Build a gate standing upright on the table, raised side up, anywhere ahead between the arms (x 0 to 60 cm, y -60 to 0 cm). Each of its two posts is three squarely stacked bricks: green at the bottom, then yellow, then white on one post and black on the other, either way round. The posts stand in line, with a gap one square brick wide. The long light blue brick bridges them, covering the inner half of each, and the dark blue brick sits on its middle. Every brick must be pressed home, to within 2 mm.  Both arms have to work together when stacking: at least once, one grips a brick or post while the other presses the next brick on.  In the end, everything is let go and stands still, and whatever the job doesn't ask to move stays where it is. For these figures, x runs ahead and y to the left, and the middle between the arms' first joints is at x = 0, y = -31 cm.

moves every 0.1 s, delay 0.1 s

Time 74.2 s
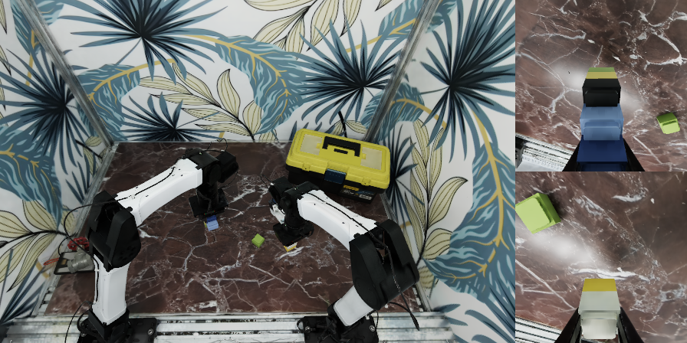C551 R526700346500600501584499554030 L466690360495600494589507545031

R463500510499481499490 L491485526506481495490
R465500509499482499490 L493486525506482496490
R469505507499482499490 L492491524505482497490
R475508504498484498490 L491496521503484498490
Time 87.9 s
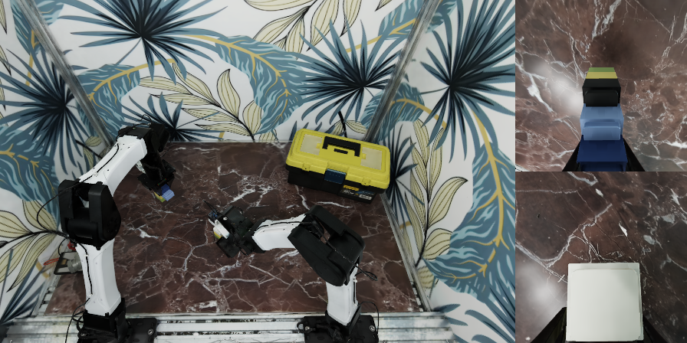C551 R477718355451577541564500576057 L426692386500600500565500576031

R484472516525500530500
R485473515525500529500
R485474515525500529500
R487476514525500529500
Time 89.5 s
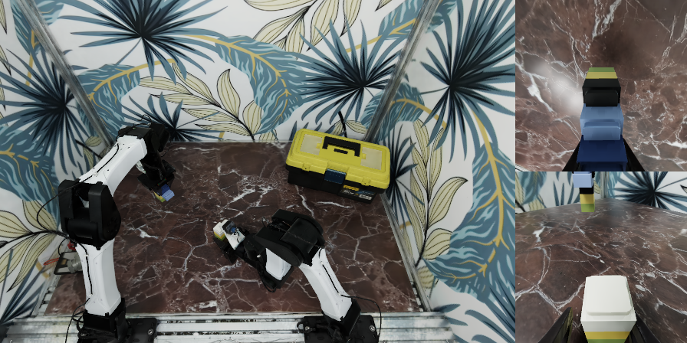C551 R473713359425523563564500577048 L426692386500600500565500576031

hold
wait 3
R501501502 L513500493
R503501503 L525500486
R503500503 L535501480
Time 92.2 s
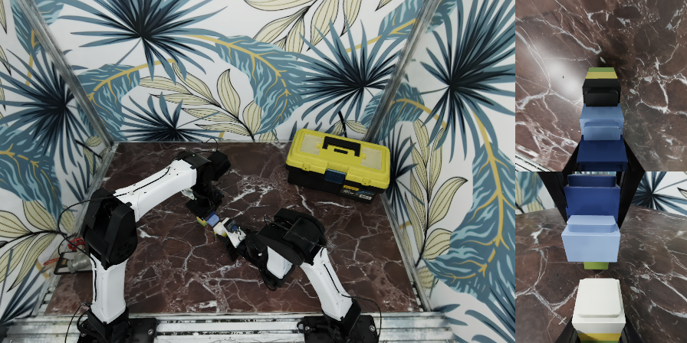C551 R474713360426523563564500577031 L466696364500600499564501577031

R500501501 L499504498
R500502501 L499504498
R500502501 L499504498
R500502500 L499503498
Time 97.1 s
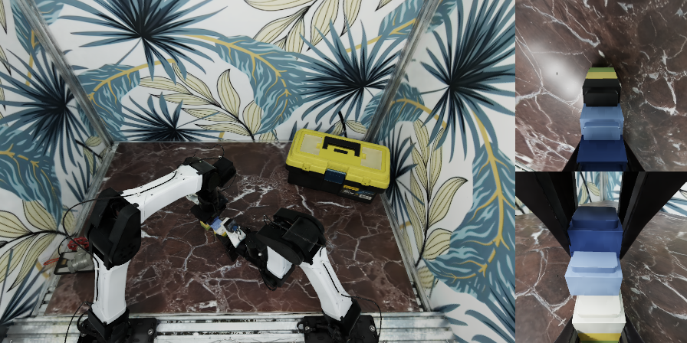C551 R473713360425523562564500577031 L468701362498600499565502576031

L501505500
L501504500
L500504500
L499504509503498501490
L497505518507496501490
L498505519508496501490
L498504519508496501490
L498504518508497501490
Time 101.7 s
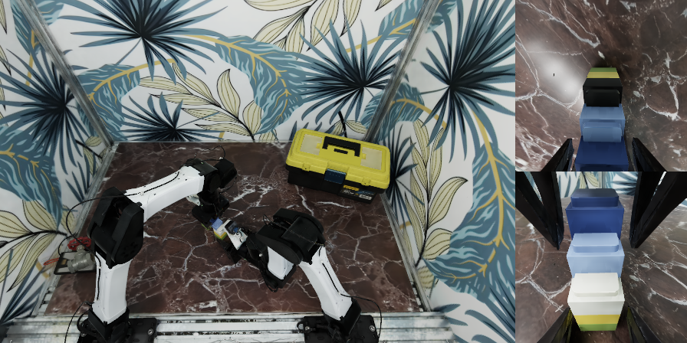C551 R477716358427527562565500576050 L469701363498600499563502578056

R525471479493500492500 L498452499
R524465481491500489500 L494453493
R519458485492500490500 L490455488
R512470491495500494500 L482466477
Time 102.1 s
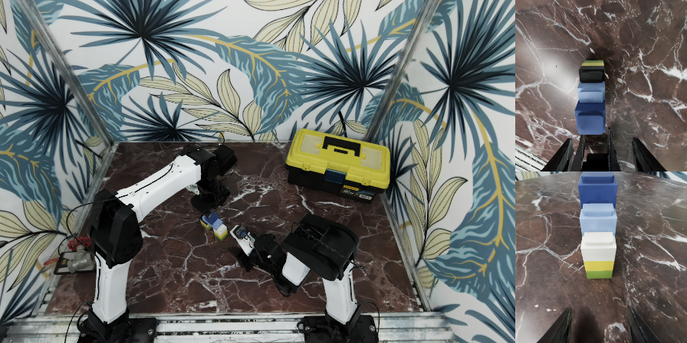C551 R488709349432546557564499577050 L469687364499600500563500578056

R506485495497500497500 L477473471
R500495499 L475478469
R495487503502501504500 L482482478
R490476508505501508500 L486487483
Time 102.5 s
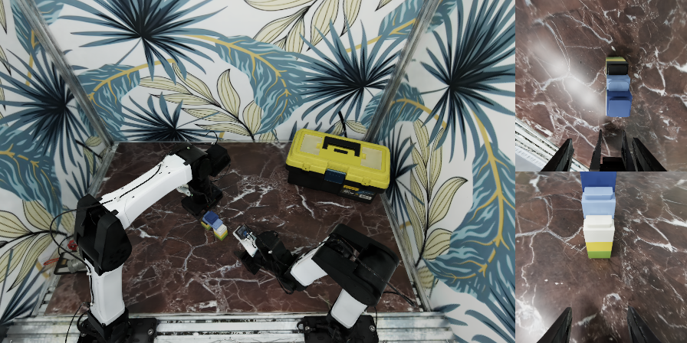C551 R492714345437557553564499577050 L464682357498600499563502578056

R488471510507501510500 L488493485
R488471511507501510500 L487495484
R488471511507501509500 L490492488502500498500
R488473510507501509500 L493491491504500497500
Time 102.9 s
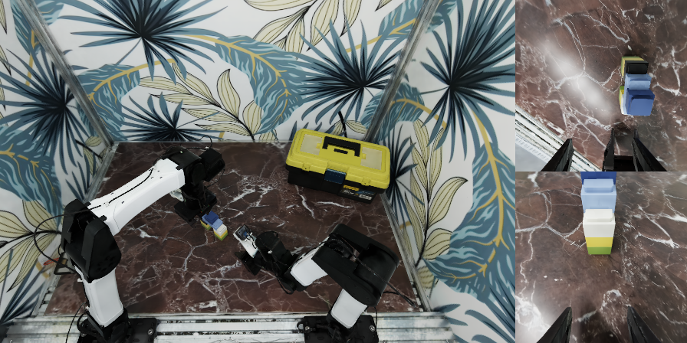C551 R491711346436554554564499577050 L460682352497600497563505578056

R490478508505500507500 L494492493504501497500
R494487505503500505500 L494493493503501498500
R498495502 L494493494503500498500
L494494494503500498500
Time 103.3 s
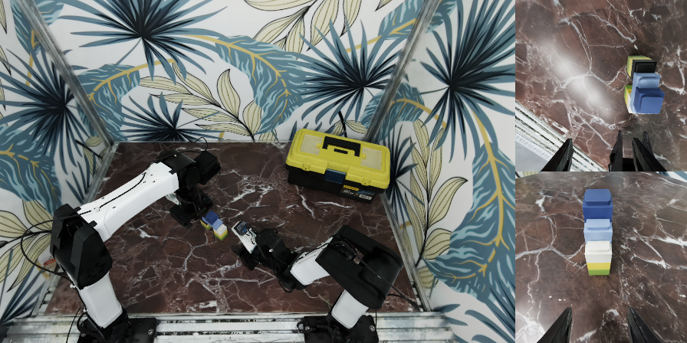C551 R488707348433548557564500576050 L458682350497600497563504578056

L496493496503500498500
R501502499 L498493498503500498500
R501502499 L499493500503500498500
R501502500 L498493500503500498500
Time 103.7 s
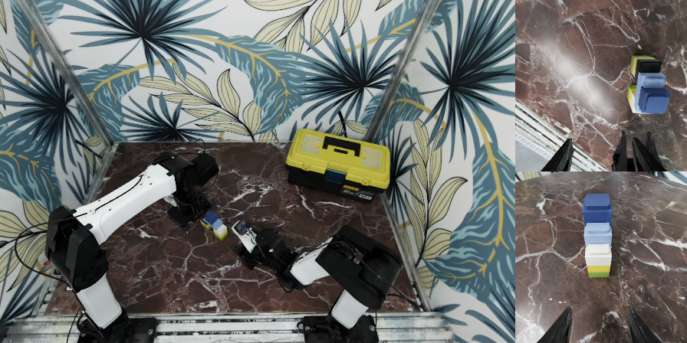C551 R488706348433548557564500576050 L458682349498600498563503578056

R501502500 L498493500503500498500
R501502499 L499494500503500498500
R501502499 L499494500
R501502499 L499497500
R501502499
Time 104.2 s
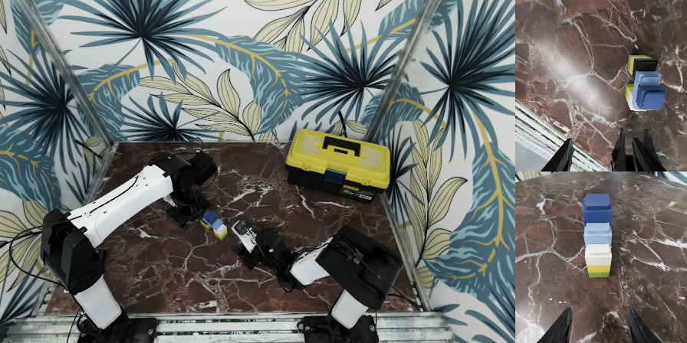C551 R488706348433548557564500576050 L458680349500600500563500578056

R500502499
R500502499
R500502499
R501502499
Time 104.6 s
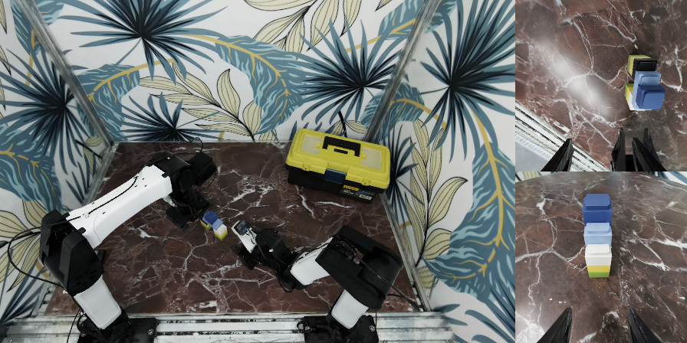C551 R488706348433548557564500576050 L458680349500600500563500578056

R501502499
R501502499
R500502499
R501502499
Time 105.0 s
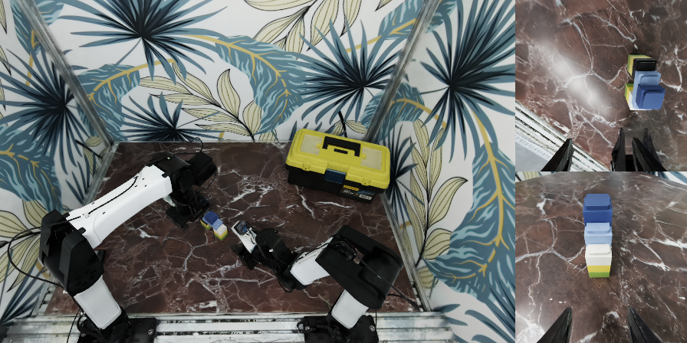C551 R488706348433548557564500576050 L458680349500600500563500578056

R501502499
hold
R501502499
hold
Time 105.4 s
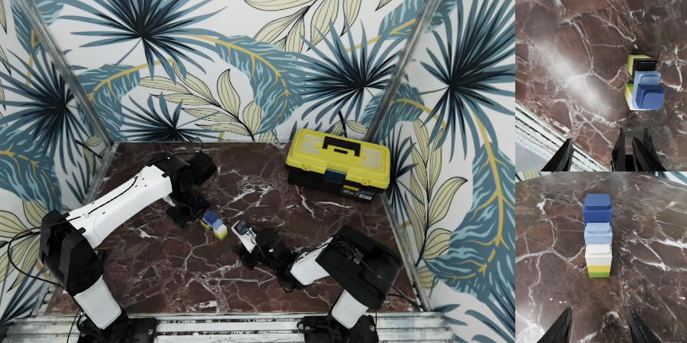C551 R488706348433548557564500577050 L458680349500600500563500578056

hold
R501502499
hold
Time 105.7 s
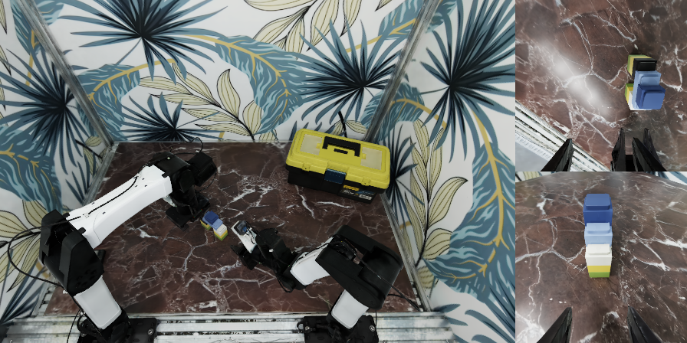C551 R488706348433548557564500577050 L458680349500600500563500578056

hold
hold
hold
hold
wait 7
done
